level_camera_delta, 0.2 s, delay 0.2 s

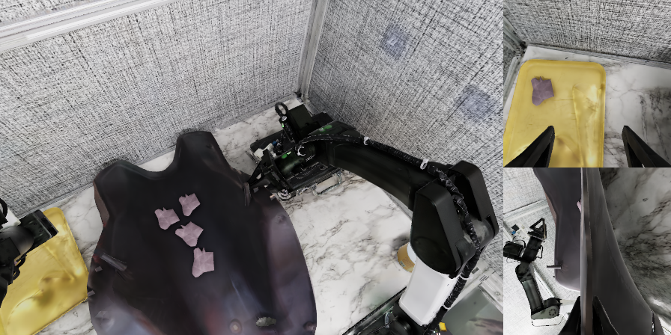R -9 573 300, -83 47 -30, 54 81 -22, 11. L -515 605 206, -45 77 46, 74 4 67, 66. Camera 752, -1 85 53, 100 1 0

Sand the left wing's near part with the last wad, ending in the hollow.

R500500500500500500490 L445536498503493499501
